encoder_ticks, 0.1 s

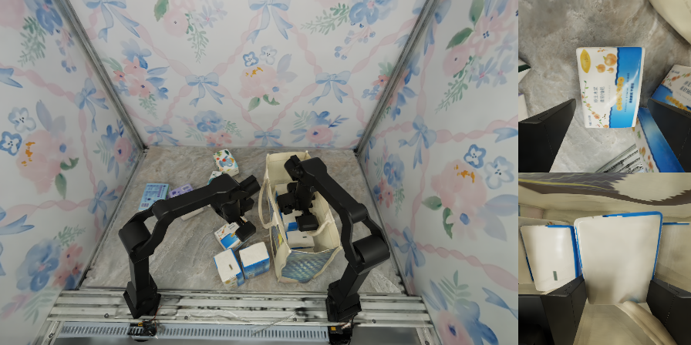R joints 22 99 84 -80 -3 -77, 269 -190 142, -9 1 -100, 98 16 -9, 51. L joints -47 110 90 -71 0 -1, 244 44 102, 0 1 -100, -73 -69 0, 86. Camera -126 -51 867, 63 1 -77, 3 -100 1
2302,3175,3008,1136,2019,1172,51,1511,3301,3077,1244,2047,2041,86

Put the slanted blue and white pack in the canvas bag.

2302,3175,3008,1136,2018,1172,11,1511,3304,3067,1256,2046,2039,86
